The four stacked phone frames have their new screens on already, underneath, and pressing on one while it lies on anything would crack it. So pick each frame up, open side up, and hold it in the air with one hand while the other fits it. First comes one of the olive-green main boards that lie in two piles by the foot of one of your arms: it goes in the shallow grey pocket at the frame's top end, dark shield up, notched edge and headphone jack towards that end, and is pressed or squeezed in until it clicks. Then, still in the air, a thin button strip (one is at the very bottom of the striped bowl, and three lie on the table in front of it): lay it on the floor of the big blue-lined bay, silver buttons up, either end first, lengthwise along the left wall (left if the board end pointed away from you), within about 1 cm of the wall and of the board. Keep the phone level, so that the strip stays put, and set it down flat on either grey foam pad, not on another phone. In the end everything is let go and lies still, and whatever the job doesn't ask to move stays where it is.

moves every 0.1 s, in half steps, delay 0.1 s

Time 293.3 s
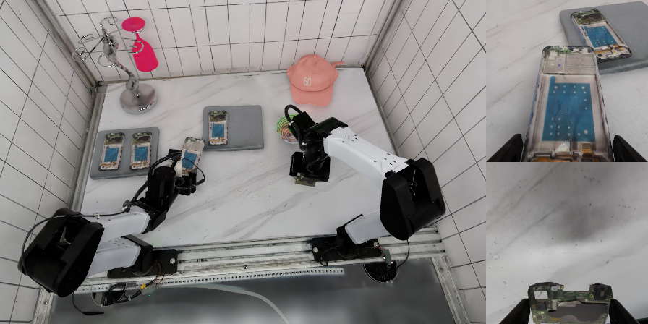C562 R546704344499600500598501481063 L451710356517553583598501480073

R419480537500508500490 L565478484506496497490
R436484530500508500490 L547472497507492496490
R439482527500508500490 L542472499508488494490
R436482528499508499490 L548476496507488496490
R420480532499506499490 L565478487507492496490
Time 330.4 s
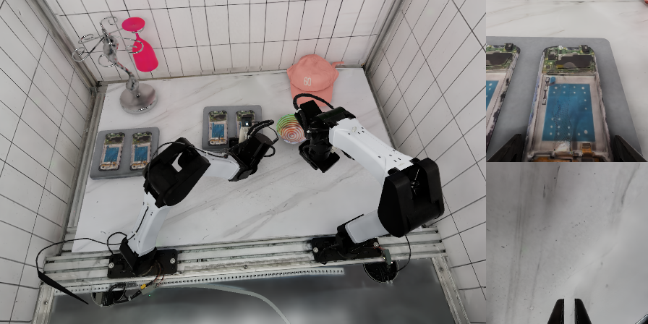C562 R555698352509599509563501422007 L501718392498550587600500503073

hold
R499504499
hold
hold
hold
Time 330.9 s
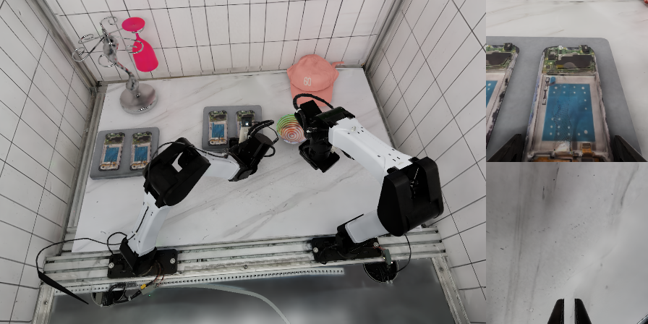C562 R555699352510599509563501422007 L501718392498550587600500503073

hold
hold
L500500500500498500521
L500498500500498500521
L500498500500498500519
hold
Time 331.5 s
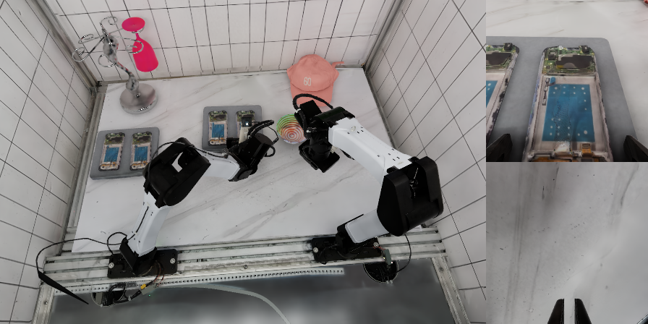C562 R555699352510599508563500422007 L501718392498550587600500503091

hold
hold
hold
L497504497
L497494497
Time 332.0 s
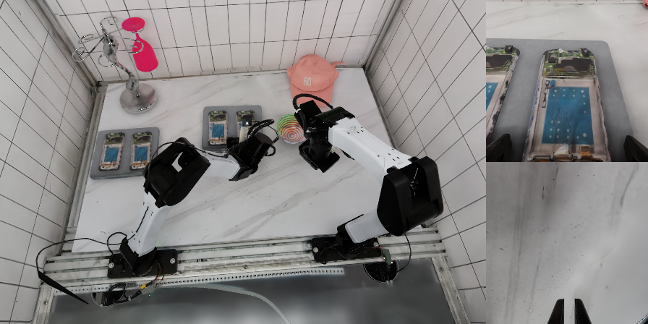C562 R555699352510599508563500422007 L501717393497549587600500504092

L499484499
L500462497
L501438499
L502418477
L506400459505500494500
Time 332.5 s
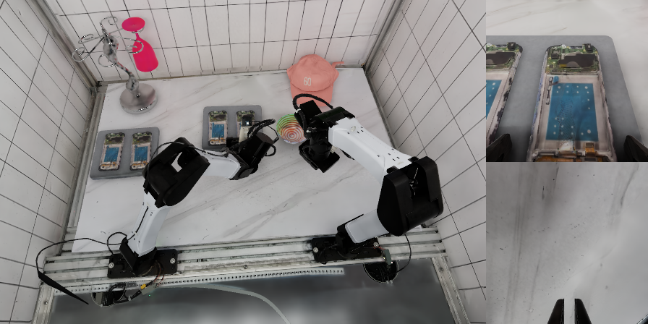C562 R555699352510599508563500422007 L500716392495552585600503504092

L506412456505500494500
L503442459
L493476466
L486490471
L489482473
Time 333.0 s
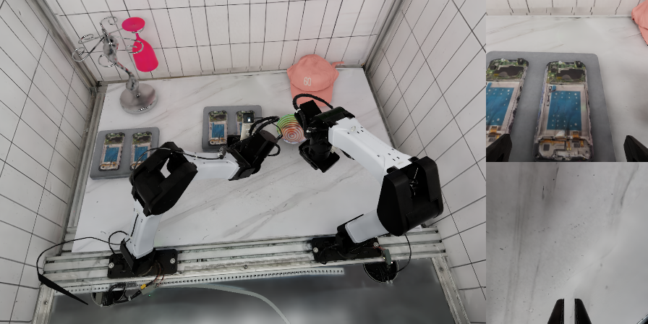C562 R555699352510599508563500422007 L502707386496550586600501504092

L495472473
L498466479
L497470483
L494476489
L493478490
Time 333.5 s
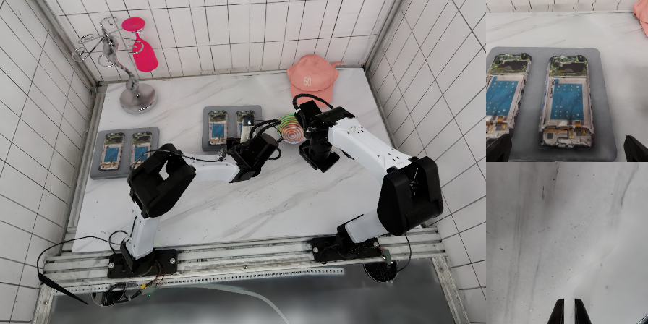C562 R555699352510599508563500422007 L502706384496550586600501504092

L494478492
L494478492
L498478493
L500486494
L500496497
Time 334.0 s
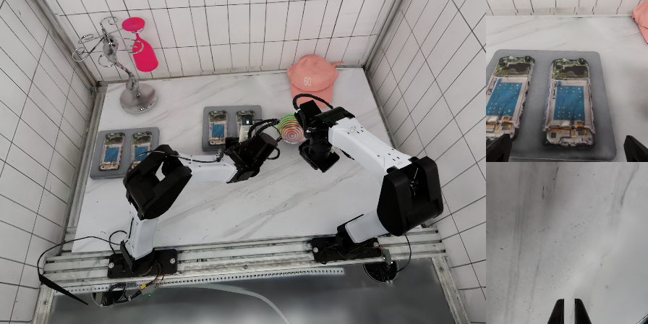C562 R555699352510599508563500422007 L502702383496549587600500504092

L500504497
L499506499
hold
hold
hold
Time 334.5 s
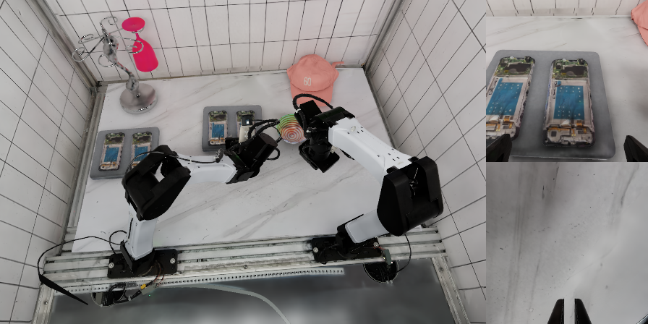C562 R555699352510599508563500422007 L501703383496549587600500504092

hold
hold
hold
hold
hold
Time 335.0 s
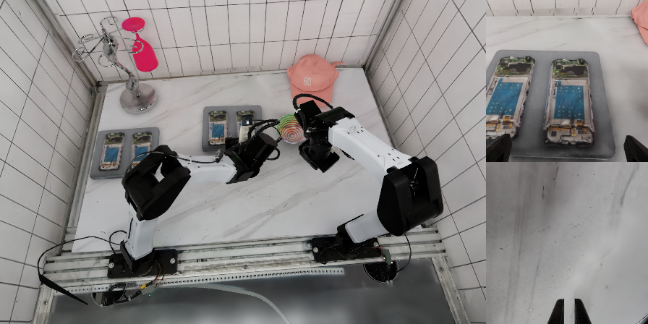C562 R555699352510599508563500422007 L501703383496549587600500504092

hold
hold
hold
hold
hold
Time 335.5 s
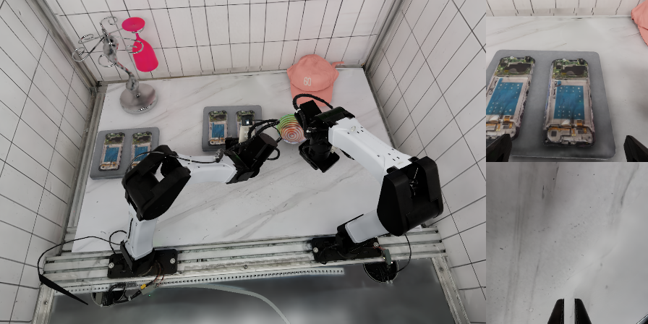C562 R555699352510599508563500422007 L501703383496549587600500504092

done
